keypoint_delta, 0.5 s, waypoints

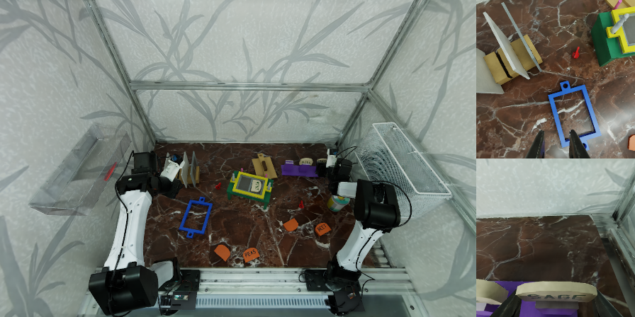R 452 792 628, 4 42 91, 100 0 -4, 63. L -232 654 405, 25 82 51, 90 0 -44, 22. Camera 886, 1 77 64, 100 -1 0

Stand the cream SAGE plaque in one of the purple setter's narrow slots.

R500497500487498502514496501 L500500500505500498497500502
